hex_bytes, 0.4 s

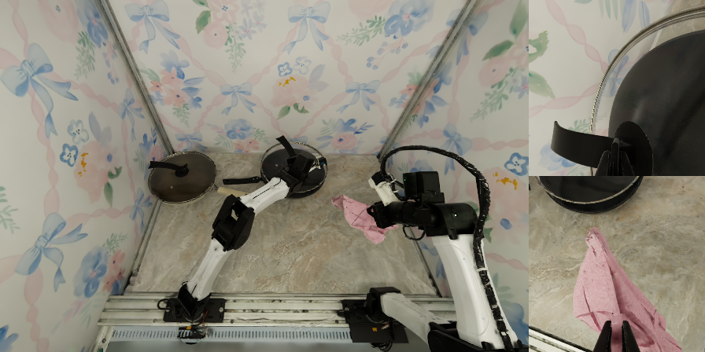R 343 593 348, -19 82 54, 94 0 33, 8. L 153 697 658, 14 41 90, 31 85 -43, 7. Camera 882, 1 77 63, 100 -1 0

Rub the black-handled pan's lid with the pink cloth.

800800800800800800FFF800800800800800800FFF
